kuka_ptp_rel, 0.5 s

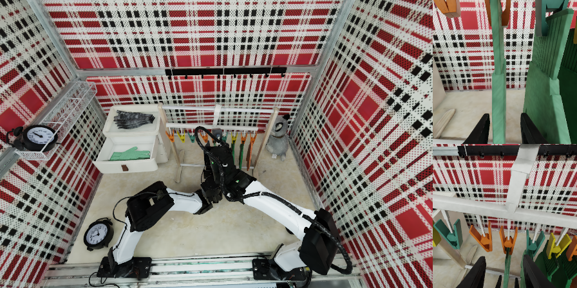R joints 48 82 68 3 37 7, 376 -49 335, 97 17 -16, 17 -99 -1, 41. L joints -56 124 68 63 -56 7, 408 -50 186, 100 1 6, 1 -100 -2, 32. Camera -122 -62 885, 67 1 -75, 1 -100 0

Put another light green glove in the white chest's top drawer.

R: GRIP(42.2)
L: PTP_REL {A1 -0.02, A2 -0.04, A3 0.14, A4 -0.40, A5 -0.23, A6 -0.25}
L: GRIP(0.0)
